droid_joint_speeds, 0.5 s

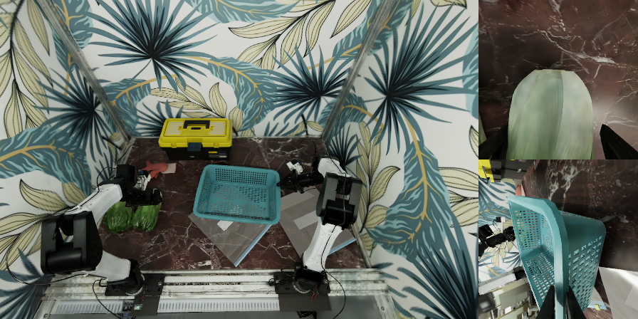R joints -16 115 82 -73 -59 -18, 355 -256 112, 9 86 -51, -7 -50 -86, 13. L joints 8 87 52 -39 11 5, 311 316 57, 29 -14 -95, -1 -99 14, 93. Camera -109 -63 883, 62 -2 -79, -1 -100 1

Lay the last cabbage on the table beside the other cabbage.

[0.00, 0.00, 0.00, 0.00, 0.00, 0.00, 0.94, 0.02, -0.05, 0.06, -0.12, 0.01, 0.02, 0.00]
